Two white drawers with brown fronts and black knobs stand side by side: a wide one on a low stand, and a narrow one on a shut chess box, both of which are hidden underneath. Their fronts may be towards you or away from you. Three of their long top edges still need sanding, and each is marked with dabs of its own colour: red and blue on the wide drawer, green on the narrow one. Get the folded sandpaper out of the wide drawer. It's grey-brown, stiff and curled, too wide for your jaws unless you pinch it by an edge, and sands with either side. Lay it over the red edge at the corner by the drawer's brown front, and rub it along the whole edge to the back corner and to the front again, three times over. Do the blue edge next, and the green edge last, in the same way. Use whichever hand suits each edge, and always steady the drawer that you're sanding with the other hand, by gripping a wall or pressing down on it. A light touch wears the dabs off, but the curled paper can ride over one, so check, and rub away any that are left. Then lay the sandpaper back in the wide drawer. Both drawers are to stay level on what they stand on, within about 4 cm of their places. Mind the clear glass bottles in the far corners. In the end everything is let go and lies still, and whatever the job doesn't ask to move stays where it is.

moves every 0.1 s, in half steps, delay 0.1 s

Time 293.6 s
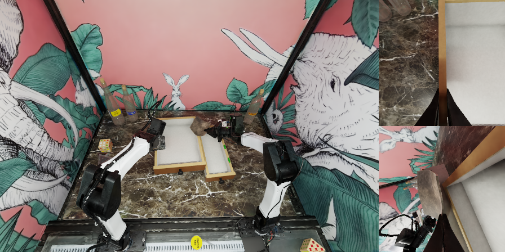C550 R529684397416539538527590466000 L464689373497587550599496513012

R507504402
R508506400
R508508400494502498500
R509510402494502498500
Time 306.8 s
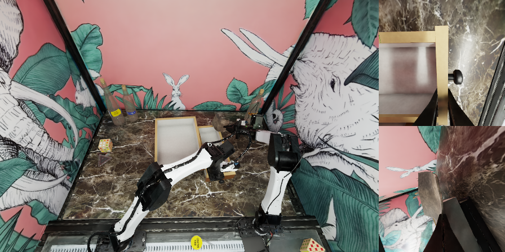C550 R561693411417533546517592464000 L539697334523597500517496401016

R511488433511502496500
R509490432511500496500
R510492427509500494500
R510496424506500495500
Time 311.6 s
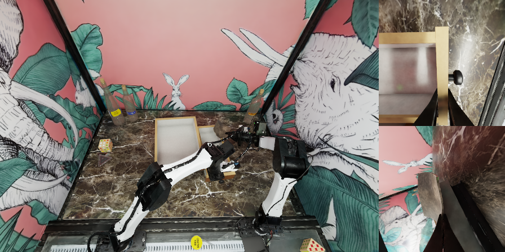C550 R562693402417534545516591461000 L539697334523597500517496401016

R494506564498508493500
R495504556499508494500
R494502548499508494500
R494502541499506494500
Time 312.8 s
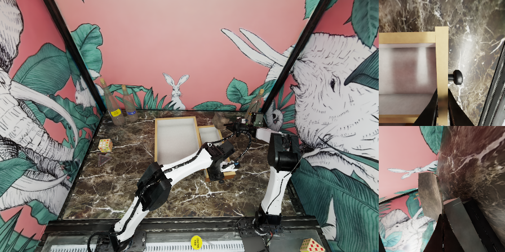C550 R561691415418534546517591462000 L539697334523597500517496401016

R497500520504506495500
R498500519504506495500
R498500519504506495500
R498498519505504496500
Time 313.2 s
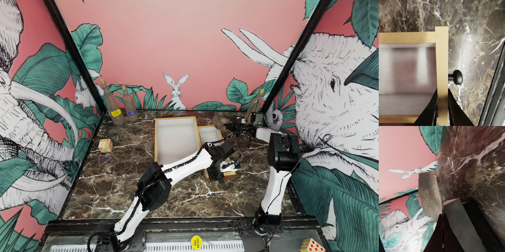C550 R561691415418535546517591462000 L539697334523597500517496401016

R499496514504504498500
R502496511
R502496504
hold
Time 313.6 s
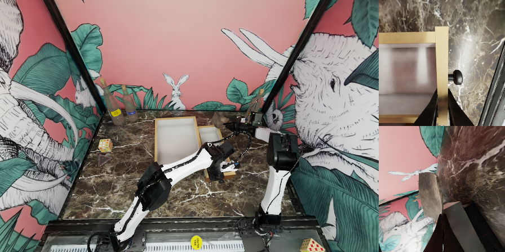C550 R561691417420535548517591462000 L539697334523597500517496401016

hold
hold
hold
hold
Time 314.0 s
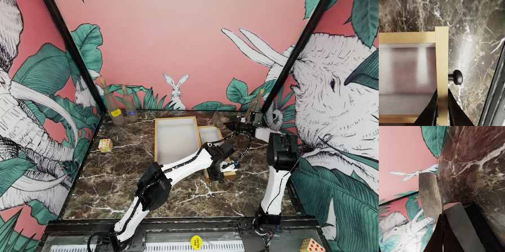C550 R561691418420535548517591463000 L539697334523597500517496401016

R502502487506498499500
R505502476511496498500
R510508447510496500500
R512502421510496500500
R511494416507496500500
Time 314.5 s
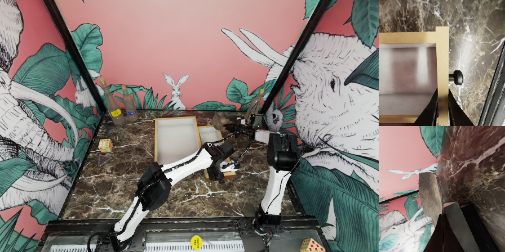C550 R561693414420533549518592466000 L539697334523597500517496401016

R511496410
R509500409502496501500
R510502404
R508504400497494500500
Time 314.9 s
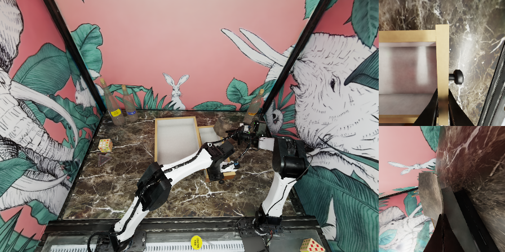C550 R563693402420532550518593468000 L539698334522597499517496401016

R507506398494494501500
R507508398493494502500
R507510392492494501500
R506510389492494501500
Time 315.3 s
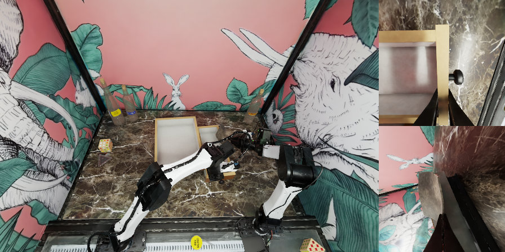C550 R565693389420533550518593468000 L539698334522597499517495402016

R504512392490494503500
R503514390492494504500
R502514388492494504500
R501514390489494504500
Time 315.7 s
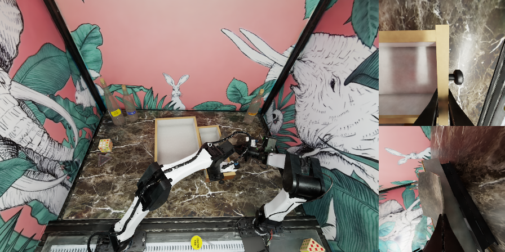C550 R567693376420533550518593468000 L539698333522597499517495402016

R499516389489494504500
R499516386489494504500
R497516395491494506500
R495514404488494506500
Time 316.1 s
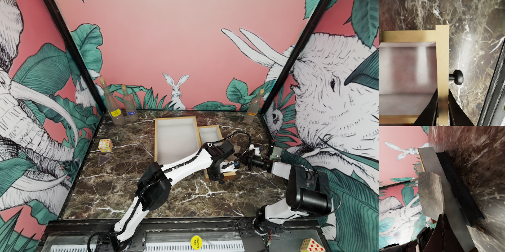C550 R569693363420533550519593468000 L539698333522597499517495402016

R494512412490494507500
R492508414490496507500
R491506416491496506500
R491502423491496506500
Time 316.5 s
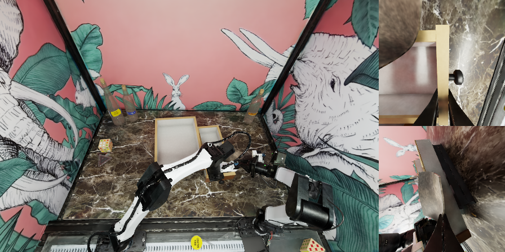C550 R570693354420533550519593468000 L539698333522597499517495402016

R492500428492496507500
R494496438495498506500
R498494443495500506500
R495500466492500507500
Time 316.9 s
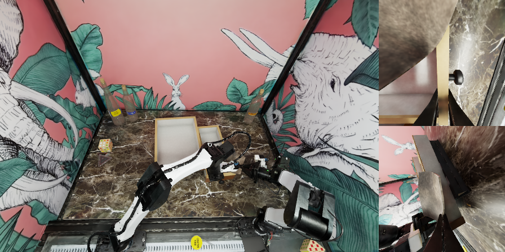C550 R572693347421535550520592467000 L539698333522597499517495402016

R493508490488500506500
R488504509491500506500
R489500524492500504500
R491496536
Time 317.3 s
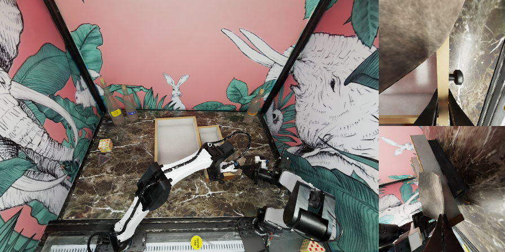C550 R571693347421535549519592465000 L539698333522597499517495402016

R493494542
R494494551
R494492554499504502500
R492494570
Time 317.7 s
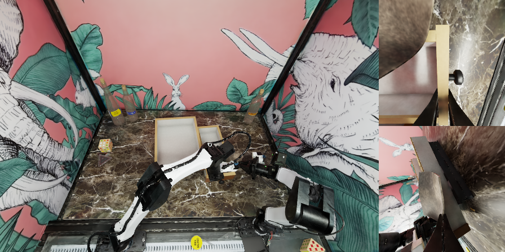C550 R570693354420536548519591464000 L539698333522597499517495402016

R491494581
R491494578
R491498581
R490500583499506502500
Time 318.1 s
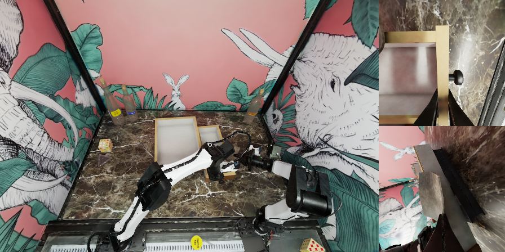C550 R567693365420535548519591464000 L539698334523597499517496401016

R488502582
R489504584497504500500
R489506584
R488508582496504499500
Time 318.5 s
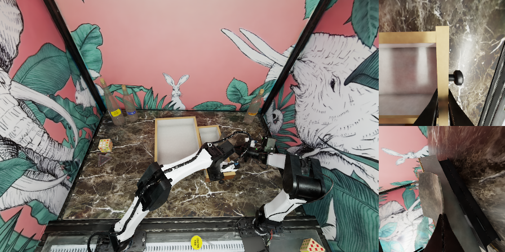C550 R565693378419534548517592464000 L539698334523597500517496401016

R488512579493504500500
R487514580490504500500
R488516572490504500500
R487518570488504499500
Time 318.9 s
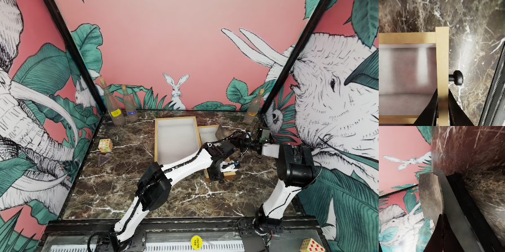C550 R563693393419534548517592464000 L539697334523597500517496401016

R486520572488502499500
R487522570488502499500
R485522569487502500500
R486524568486502499500
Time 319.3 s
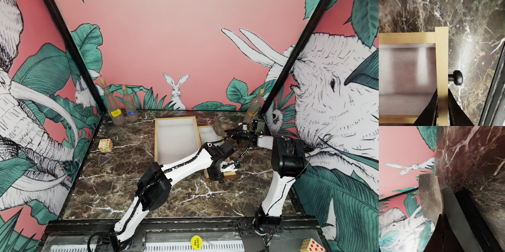C550 R561693406419534548517592464000 L539697334523597500517496401016

R487524563486502499500
R489522547488502499500
R493520530491502498500
R506502499500500500500
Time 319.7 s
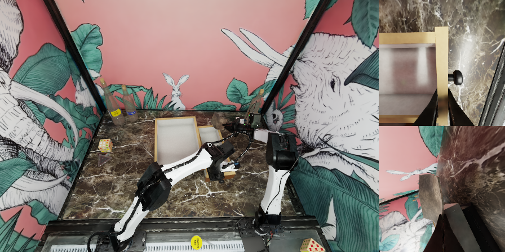C550 R559693418419534548517592464000 L539697334523597500517496401016

R517484478508498499500
R521488443508498499500
R520492415507496498500
R518494410
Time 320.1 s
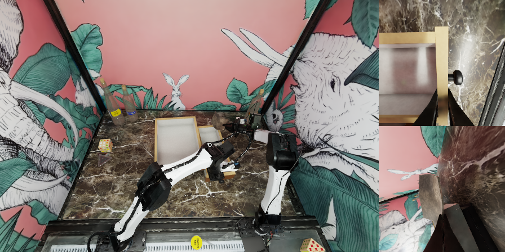C550 R560693415420533549518592466000 L539697334523597500517496401016

R513496410
R510498407
R508500403502496501500
R508502400498494503500
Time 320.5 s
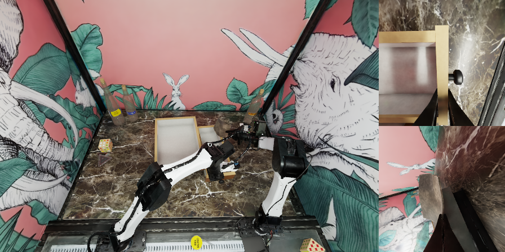C550 R563694402420533550518593468000 L539697334522597500517496401016

R507504398496494502500
R506506396493494502500
R507508392493494502500
R503508390493494502500
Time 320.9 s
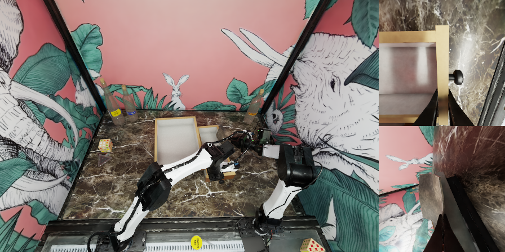C550 R565694389420533550518593468000 L539697334522597500517496401016

R504510392492494504500
R502510391492494504500
R502512388492494504500
R501514390492494504500
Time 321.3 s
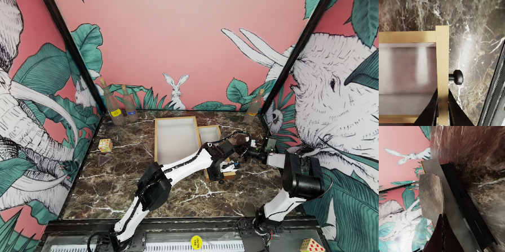C550 R567694376420533550518593467000 L539697334523597499517496401016

R499514389491494506500
R499514386491494506500
R497516395489494504500
R495512404489494504500
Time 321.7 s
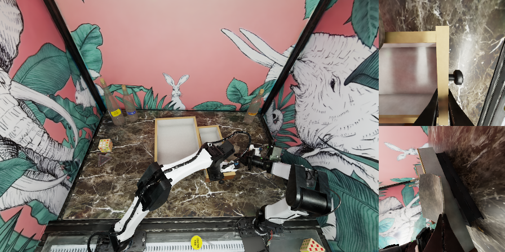C550 R569694363420533550518593468000 L539697334523597499517495401016

R494508412491494506500
R490508430490494507500
R491504433490496507500
R490500437492496507500
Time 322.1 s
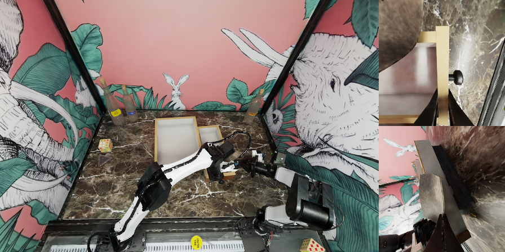C550 R570693355420534550519593468000 L539697334523597499517495401016

R492500441492496507500
R493496447492496507500
R492494454494496508500
R493490457495498506500
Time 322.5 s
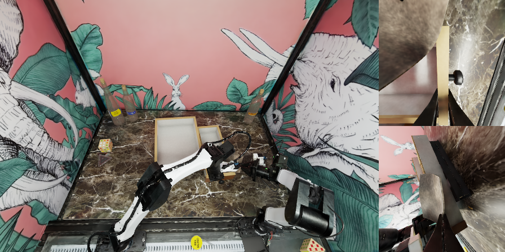C550 R570693350420535549520592466000 L539697334523597499517495401016

R492488461495498506500
R495486464496498505500
R495488464495500506500
R497488468495500506500
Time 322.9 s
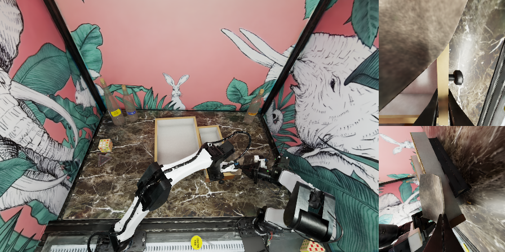C550 R571693346420536548520592465000 L539697334523597499517495401016

R495488474498500506500 L500500500502500501540
R493490480498498506500 L500500500502500501540
R492490484498498506500 L499500502502500501529
R494488485498498506500 L500500500500500500510
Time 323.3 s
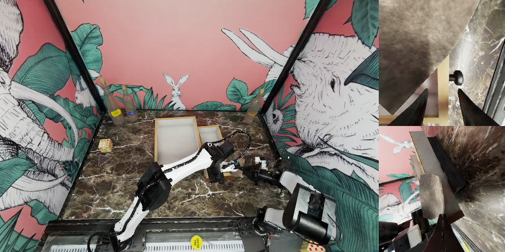C550 R571693345420536548520591465000 L539697334523597500517496401057

R494488488 L500500500500500500505
R496488489
R496488492
R496488495
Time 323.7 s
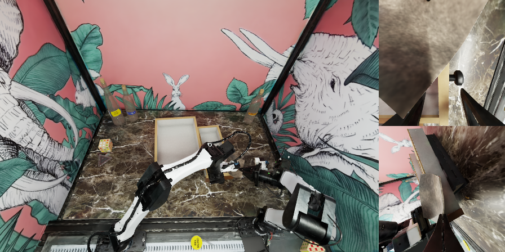C550 R571692343420536547520591464000 L539697334523597500517496401064

R497492498
R498494499
hold
hold
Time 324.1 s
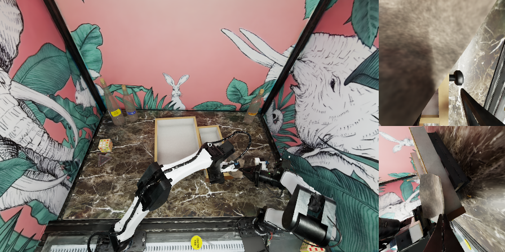C550 R570691343419535547518591464000 L539697334523597500517496401064

hold
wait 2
L500486500
L498474499
L498448499
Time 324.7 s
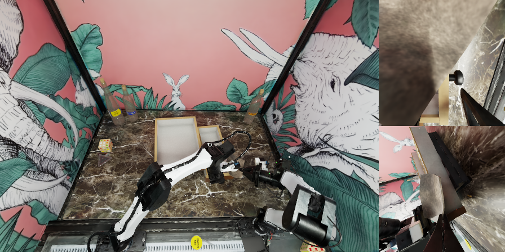C550 R570691343419534547518592464000 L539696334523597500517496401064

R502500501 L495432496
R502492501 L484422495
R502484501 L468428493496500509500
R500470500 L440448492493500512500
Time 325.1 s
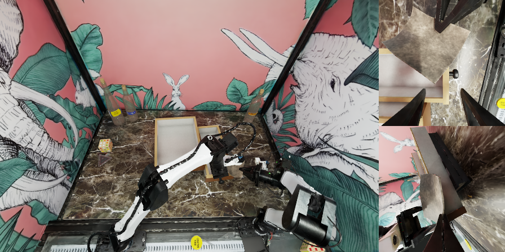C550 R571690343419534548518592464000 L541683336528596503517498401064

R497460498 L422464494490500513500
R488450499 L403476499490498513500
R478446499 L395460506495494506500
R464448505492500504500 L396446504502486497500
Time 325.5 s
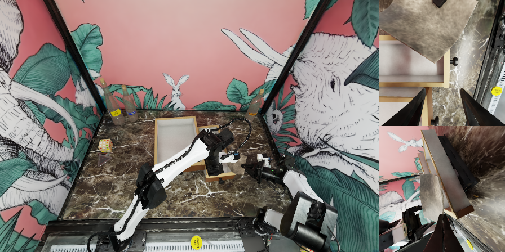C550 R571683344420534549520593468000 L532680336521598500518496402064

R453454509489502504500 L403446502506482492500
R448462519489504502500 L408456505510472490500
R451468528490506497500 L415464516511462488500
R452476537490508493500 L413472522514454488493
